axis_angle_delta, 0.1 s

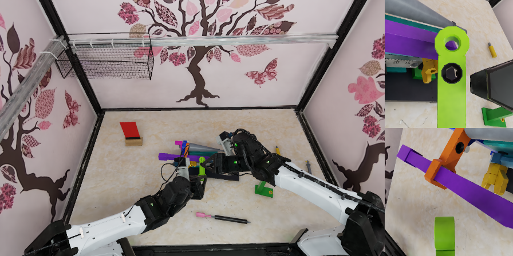R 270 -5 199, 29 76 -58, 27 -65 -71, 44. L 232 27 170, 70 -58 -42, -28 -76 59, 27. Camera -126 64 894, 64 -1 -77, -3 -100 0

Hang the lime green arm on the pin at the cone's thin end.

right position: 0.5 0.8 0.1; rotation: 0.54 -0.83 -0.12 0.8; gripper: 4.4
left rotation: -0.27 0.96 -0.02 0.1; gripper: 0.0
